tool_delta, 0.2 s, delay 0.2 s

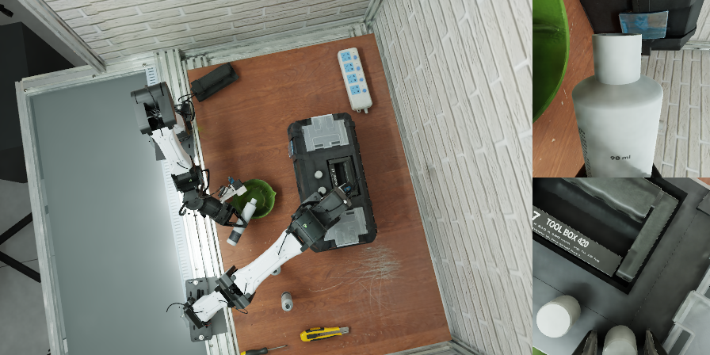R 167 1136 65, 31 92 26, 65 0 -76, 36. L -85 1206 15, 83 31 -46, 28 -95 -14, 34. Camera 1332, -1 99 13, 100 1 0

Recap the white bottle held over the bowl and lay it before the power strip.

R500499497500501500500 L500500500500500500466
